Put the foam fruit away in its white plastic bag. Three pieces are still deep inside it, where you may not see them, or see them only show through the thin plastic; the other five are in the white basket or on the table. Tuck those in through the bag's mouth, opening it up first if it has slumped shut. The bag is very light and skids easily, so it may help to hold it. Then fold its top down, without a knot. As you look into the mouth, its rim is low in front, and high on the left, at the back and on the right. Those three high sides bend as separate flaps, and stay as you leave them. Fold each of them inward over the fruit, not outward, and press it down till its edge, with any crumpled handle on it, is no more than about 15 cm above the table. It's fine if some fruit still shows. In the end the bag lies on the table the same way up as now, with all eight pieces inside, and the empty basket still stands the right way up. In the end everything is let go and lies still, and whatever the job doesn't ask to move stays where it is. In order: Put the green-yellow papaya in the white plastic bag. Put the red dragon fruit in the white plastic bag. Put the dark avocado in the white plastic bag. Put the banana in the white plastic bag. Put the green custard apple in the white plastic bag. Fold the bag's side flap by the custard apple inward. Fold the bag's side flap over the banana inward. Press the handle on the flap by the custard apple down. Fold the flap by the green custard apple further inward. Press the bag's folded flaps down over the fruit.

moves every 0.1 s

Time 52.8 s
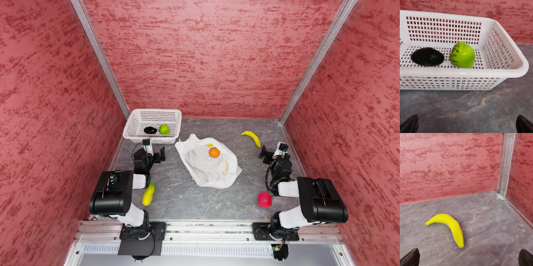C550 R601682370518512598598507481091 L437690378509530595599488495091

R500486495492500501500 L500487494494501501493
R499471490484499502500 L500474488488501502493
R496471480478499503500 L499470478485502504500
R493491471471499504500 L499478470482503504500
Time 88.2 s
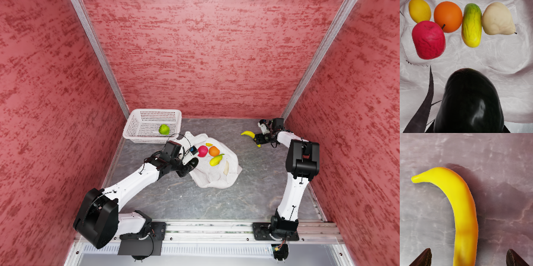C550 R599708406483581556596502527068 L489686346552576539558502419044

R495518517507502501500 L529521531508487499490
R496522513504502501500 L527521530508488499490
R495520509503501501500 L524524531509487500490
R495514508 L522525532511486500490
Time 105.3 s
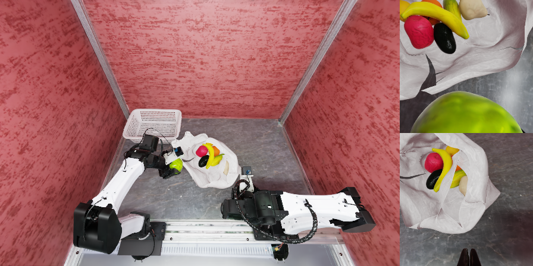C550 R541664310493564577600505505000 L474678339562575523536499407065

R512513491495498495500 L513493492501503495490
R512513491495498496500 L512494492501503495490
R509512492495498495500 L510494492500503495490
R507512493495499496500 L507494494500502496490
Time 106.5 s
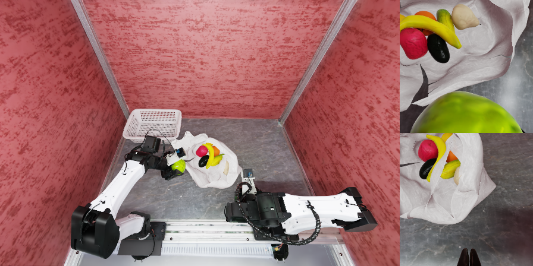C550 R544668308494568574600501508000 L478676337566572522533498406065

hold
hold
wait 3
L512507506499501498490
L525514510499503496490
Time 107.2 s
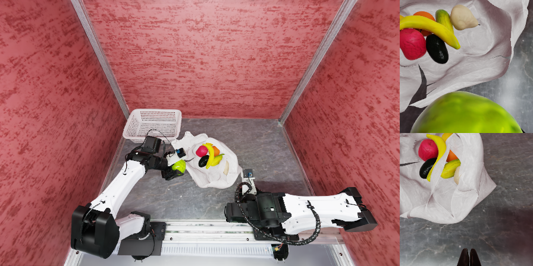C550 R544668308494568573600501508000 L479677337567571520532497405065

L536519515498504494490
L529515516499503495490
L530512519500502493490
L533511520501502492490
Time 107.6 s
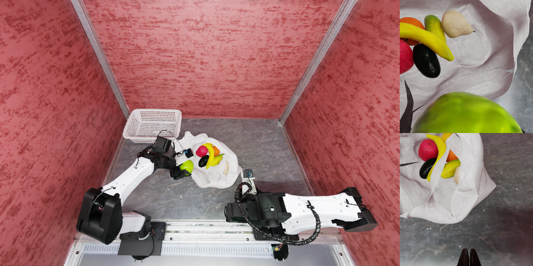C550 R544668308494568573600501507000 L489683340571569515527492404065

L539516520500503491490
L531514516500502493490
L531514515500501492490
L533514513500501491490
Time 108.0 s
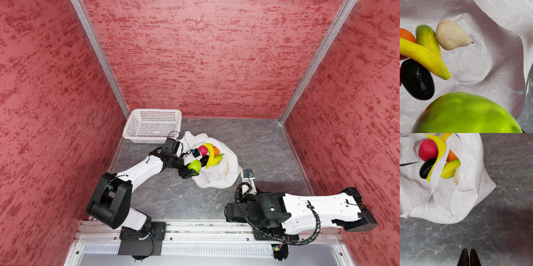C550 R544668308494568573600501507000 L499689343575565511524488404065

L539520512498502491490
L530516510499501493490
L530516510499501492490
L532516508498500490490
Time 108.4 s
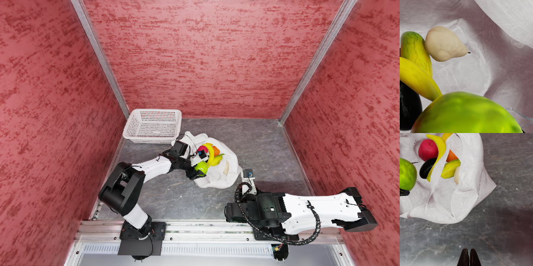C550 R544668308494568573600501507000 L508696344580560506521482404065

L537522506496501489490
L538526505497501492490
L538524509500500494490
L538520512503499495490
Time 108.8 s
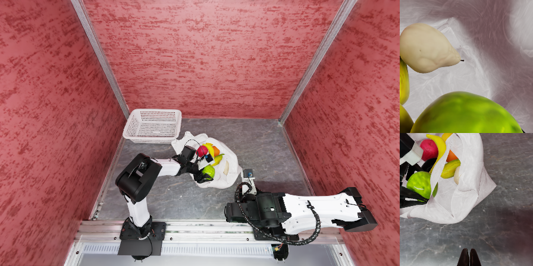C550 R544668308494568573600501507000 L518706342583556500517474405065

L537518516505498496490
L527508519506497497490
L517500520507496497490
L508495518507496498525
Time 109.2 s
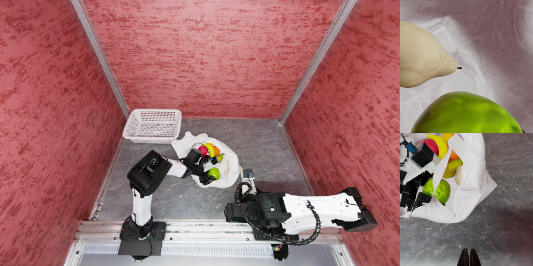C550 R544668308494568573600501507000 L525710342584555499516473405066

L506495517506496499525
L505497514505497499522
L505498514505497500500
L504500511504498500500
